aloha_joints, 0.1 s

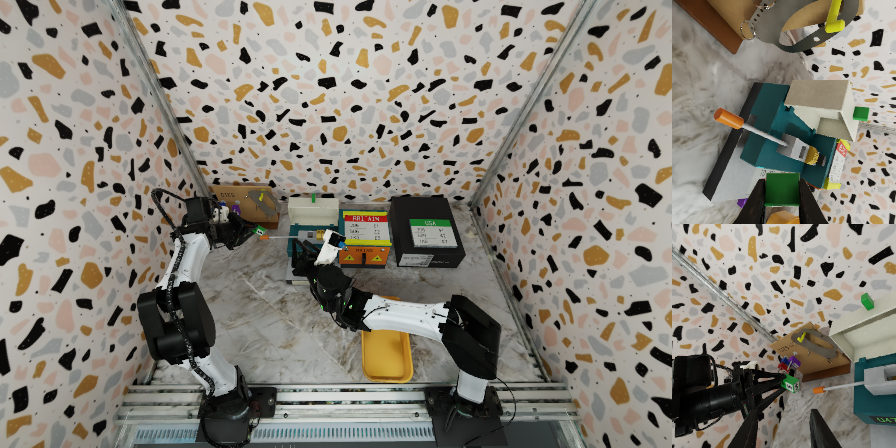R joints 63 108 72 37 36 45, 333 139 286, 89 46 2, 34 -61 -72, 36. L joints 14 100 81 -34 42 -41, 451 307 202, 61 -53 -59, 36 -48 80, 22. Camera -100 59 905, 63 -2 -78, -1 -100 2
[0.252, 1.742, 1.408, -0.588, 0.732, -0.720, 0.23, 1.098, 1.880, 1.260, 0.648, 0.625, 0.783, 0.38]

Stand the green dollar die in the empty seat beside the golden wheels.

[0.228, 1.743, 1.471, -0.730, 0.850, -0.909, 0.17, 1.098, 1.880, 1.260, 0.648, 0.625, 0.783, 0.38]
